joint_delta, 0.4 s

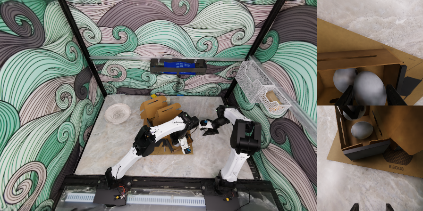R joints -7 112 80 -69 -33 -113, 327 -254 73, -8 56 -83, 98 20 3, 39. L joints -57 141 133 -91 -1 96, 241 -65 73, -7 12 -99, -45 88 14, 47. Camera -139 30 882, 65 4 -76, 5 -100 -1

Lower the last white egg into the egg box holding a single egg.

R500500500500500500501 L501525496497498501512
